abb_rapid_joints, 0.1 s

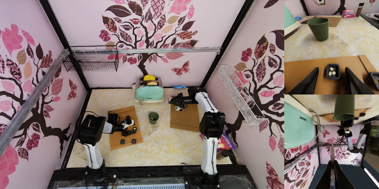R joints 2 138 126 -80 -79 88, 457 -123 210, -4 98 -20, -100 -4 1, 9. L joints -3 112 37 19 61 53, 317 140 25, 22 -89 -41, -97 -22 -3, 64. Camera -85 39 907, 65 5 -76, 8 -100 0
T_ROB_R: MoveAbsJ [2.0,137.7,125.8,-80.5,-78.5,88.2], vmax, fine, tool0;
T_ROB_R: g_MoveTo 9.0;
T_ROB_L: MoveAbsJ [-3.2,111.8,37.2,18.7,61.4,53.4], vmax, fine, tool0;
T_ROB_L: g_MoveTo 63.9;

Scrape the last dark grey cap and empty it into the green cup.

T_ROB_R: g_MoveTo 0.0;
T_ROB_L: MoveAbsJ [-2.5,113.0,37.6,15.8,63.5,55.0], vmax, fine, tool0;
T_ROB_L: g_MoveTo 64.8;
